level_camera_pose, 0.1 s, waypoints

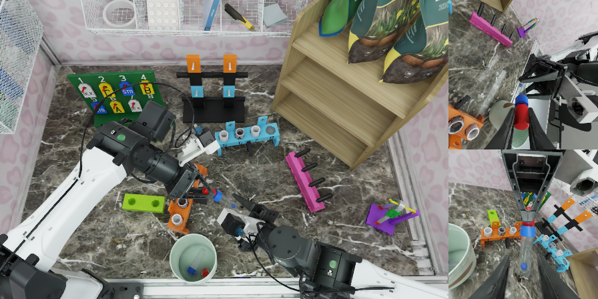R 21 689 164, -68 35 64, 51 -40 76, 42. L -33 652 189, 76 58 -28, 32 -72 -61, 17. Camera 896, 0 91 40, 100 -1 0
R505672291432535564551460576042 L492663297576558472532428439017

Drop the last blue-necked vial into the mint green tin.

R505670292431533565552459575042 L492663297577558472532428439000
